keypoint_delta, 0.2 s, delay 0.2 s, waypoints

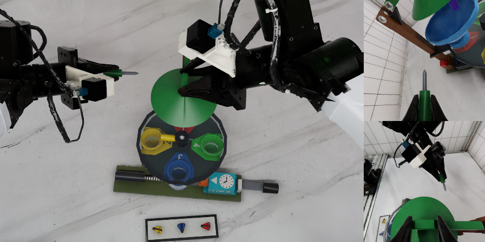R 16 562 321, -86 50 8, 10 0 100, 32. L -127 652 388, 83 42 37, -2 68 -74, 13. Camera 853, 1 91 41, 100 -1 0

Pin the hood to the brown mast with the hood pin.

R500501502503499528497500465 L539450514507454534507463503
